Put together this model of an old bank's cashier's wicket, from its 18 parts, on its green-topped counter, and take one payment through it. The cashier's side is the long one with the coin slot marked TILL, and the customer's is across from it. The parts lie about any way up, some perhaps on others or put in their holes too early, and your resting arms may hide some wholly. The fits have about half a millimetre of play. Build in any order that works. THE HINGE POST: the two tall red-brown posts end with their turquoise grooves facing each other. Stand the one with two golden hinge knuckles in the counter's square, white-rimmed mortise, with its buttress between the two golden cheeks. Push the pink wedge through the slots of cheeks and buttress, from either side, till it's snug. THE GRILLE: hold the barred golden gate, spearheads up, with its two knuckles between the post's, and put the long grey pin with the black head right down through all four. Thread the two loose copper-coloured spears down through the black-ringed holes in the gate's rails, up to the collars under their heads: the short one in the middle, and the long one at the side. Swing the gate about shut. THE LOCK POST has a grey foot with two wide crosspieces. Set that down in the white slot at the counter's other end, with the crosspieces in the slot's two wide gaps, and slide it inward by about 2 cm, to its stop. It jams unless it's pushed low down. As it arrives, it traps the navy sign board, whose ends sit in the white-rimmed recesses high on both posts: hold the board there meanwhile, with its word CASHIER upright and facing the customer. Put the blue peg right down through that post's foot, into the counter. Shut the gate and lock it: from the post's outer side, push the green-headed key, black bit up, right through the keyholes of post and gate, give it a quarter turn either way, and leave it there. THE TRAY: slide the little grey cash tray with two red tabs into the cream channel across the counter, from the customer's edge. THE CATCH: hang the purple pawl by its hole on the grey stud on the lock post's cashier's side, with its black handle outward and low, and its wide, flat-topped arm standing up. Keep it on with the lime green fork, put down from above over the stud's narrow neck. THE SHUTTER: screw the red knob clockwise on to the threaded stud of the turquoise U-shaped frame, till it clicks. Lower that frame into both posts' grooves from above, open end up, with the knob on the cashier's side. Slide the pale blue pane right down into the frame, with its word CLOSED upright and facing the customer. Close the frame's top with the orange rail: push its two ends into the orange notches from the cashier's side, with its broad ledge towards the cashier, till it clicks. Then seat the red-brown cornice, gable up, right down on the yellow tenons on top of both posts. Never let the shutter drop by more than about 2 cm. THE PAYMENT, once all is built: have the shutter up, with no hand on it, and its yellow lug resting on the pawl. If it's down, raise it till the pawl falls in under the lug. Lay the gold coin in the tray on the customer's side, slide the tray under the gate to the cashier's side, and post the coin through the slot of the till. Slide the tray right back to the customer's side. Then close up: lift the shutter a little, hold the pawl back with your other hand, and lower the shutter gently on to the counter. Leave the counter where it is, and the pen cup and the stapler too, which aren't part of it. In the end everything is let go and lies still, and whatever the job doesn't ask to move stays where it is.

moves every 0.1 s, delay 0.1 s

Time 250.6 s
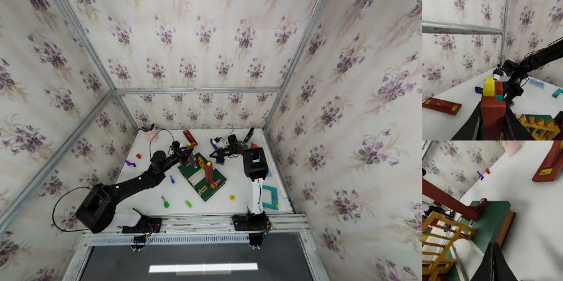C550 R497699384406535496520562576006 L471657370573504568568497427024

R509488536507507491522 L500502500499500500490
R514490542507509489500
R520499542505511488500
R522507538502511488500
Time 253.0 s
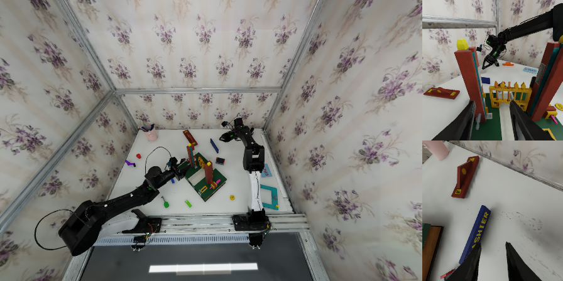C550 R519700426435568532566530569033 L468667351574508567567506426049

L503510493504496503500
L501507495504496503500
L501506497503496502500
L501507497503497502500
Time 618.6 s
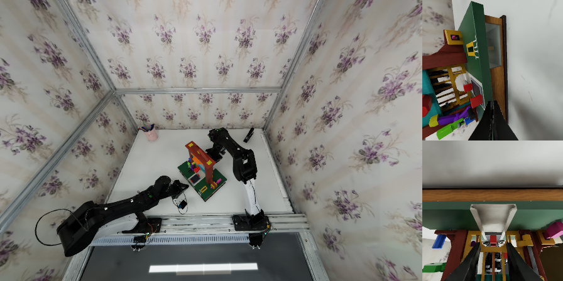C550 R496694362465588468567499425035 L465704332570556544453583468000

L502484514507499495500
L500485512507498496500
L499486510506498497500
L497488510505497498500
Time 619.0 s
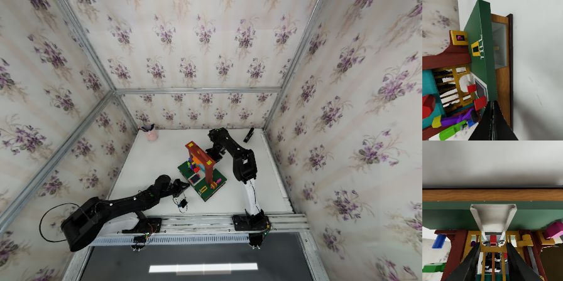C550 R496694362465588468567499425035 L466703333574552543456585471000

L496490510505497499500
L496491510505496500500
L497491508504497500500
L498492507504497500500
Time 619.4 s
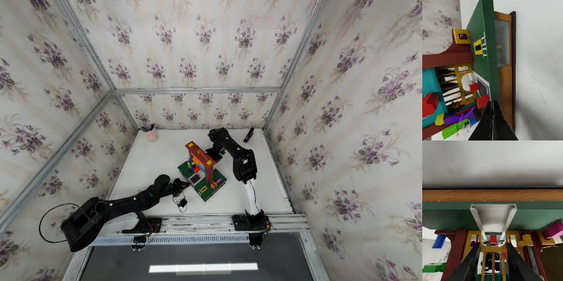C550 R496694362465588468567499425035 L466702334574551544457586472000

L498494506503498500500
L499497505
L499498503
L500498502
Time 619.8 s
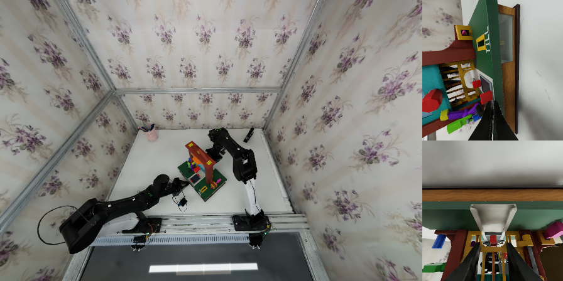C550 R496694362465588468567499425035 L465701335573550547458587474000

L501498501
L501498501
L501498501
L501498500
hold
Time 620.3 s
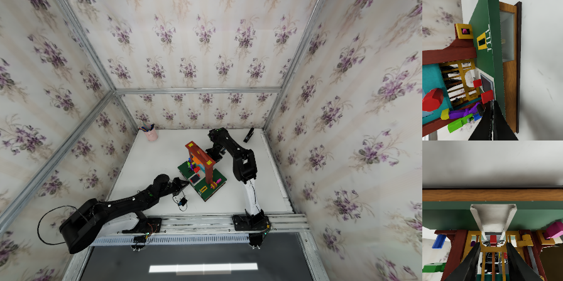C550 R496694362465588468567499425035 L465700336573549547458587475000

hold
hold
hold
hold
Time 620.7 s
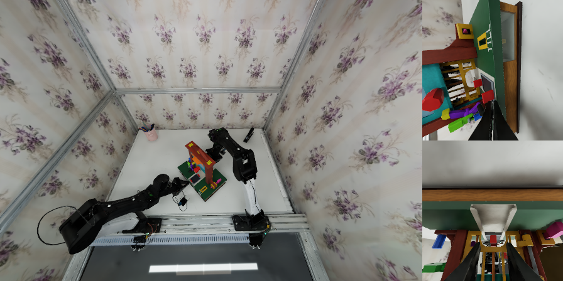C550 R496694362465588468567499425035 L465700336573549547458587474000

hold
L505499503498499499500
L510498506
L514499509
L515502511
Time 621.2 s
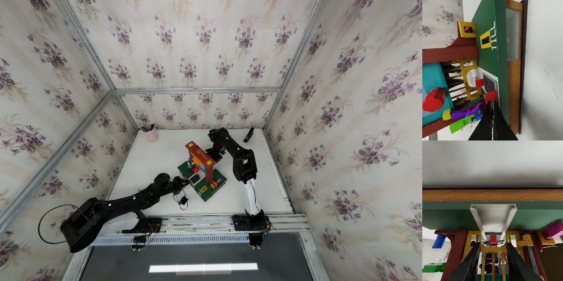C550 R496694362465588468567499425035 L467699337573549548458587474000

L517502512
L518499514
L518497514
L518497514
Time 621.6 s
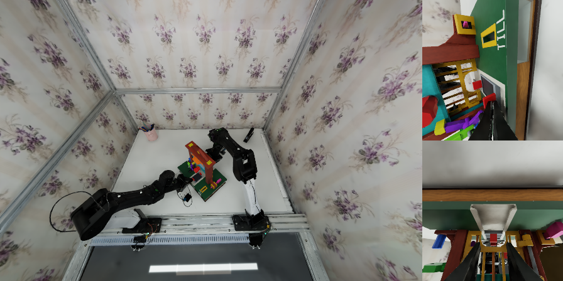C550 R496694362465588468567499425035 L471700341572551547457586472000

L518498513
L517499512
L513499509
L511500507
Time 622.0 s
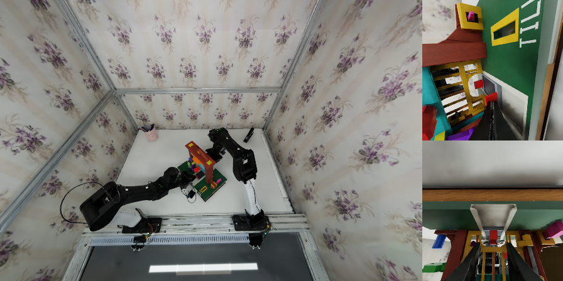C550 R496694362465588468567499425035 L476700346572551547458586472000

L510501506
L511501506
L510501505
L510501504
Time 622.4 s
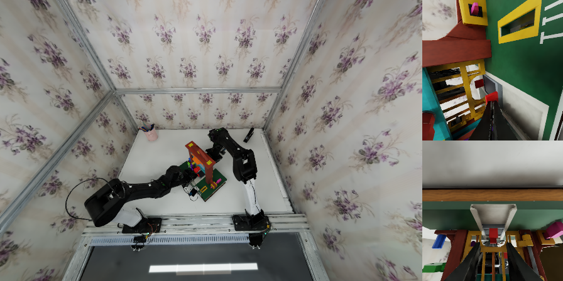C550 R496694362465588468567499425035 L478699348572550548458586472000

L510502504
L509502504
L507502502
L505502500
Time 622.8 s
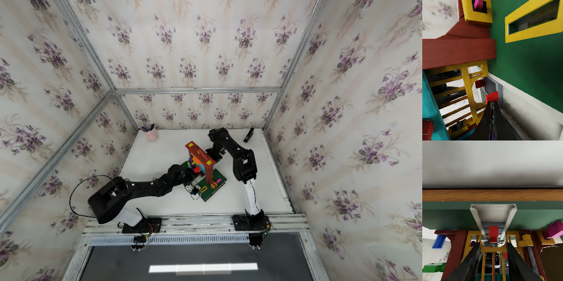C550 R496694362465588468567499425035 L480699350572550548458586473000

L504503499
L504503499
L503503499
L503502499
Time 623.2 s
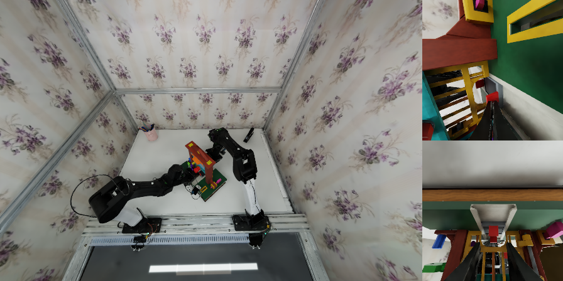C550 R496694362465588468567499425035 L481700350572550548458587472000

hold
hold
hold
hold
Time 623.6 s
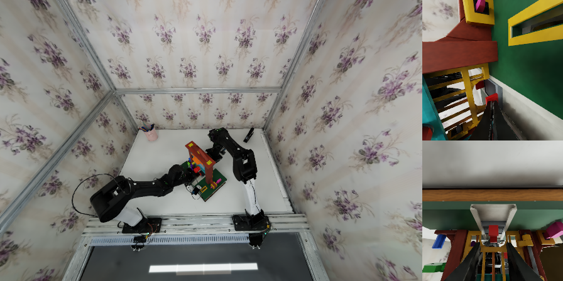C550 R496694362465588468567499425035 L481700350573550548459587472000

hold
R498506497500500500495 L491501494
R495513495500501499495 L484500489
R493518493 L476500482
R490516493 L472497478
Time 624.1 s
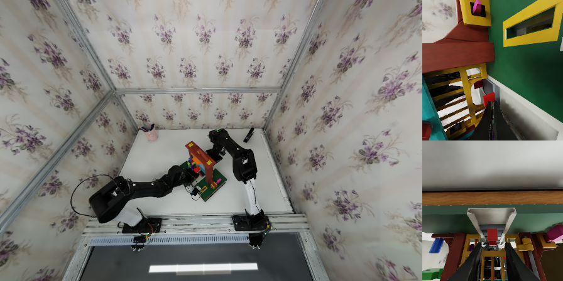C550 R496697361466588467566498425031 L479700348572550548459587472000

R489511495 L466498481499501499500
R490507497503499501500 L462502484497503499500
R493502499503500501500 L461505491495504498500
R495498499503500501500 L462506495493507497500
